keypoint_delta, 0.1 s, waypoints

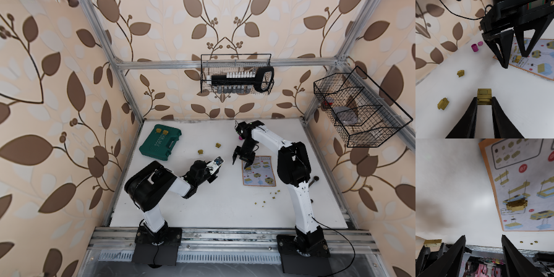R 141 814 478, -26 93 -25, 91 15 -38, 60. L 20 802 468, 59 43 69, 61 32 -72, 25. Camera 881, -3 78 63, 100 4 0

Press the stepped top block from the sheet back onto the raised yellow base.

R518515509533513472554495508 L501498500485492519515507484
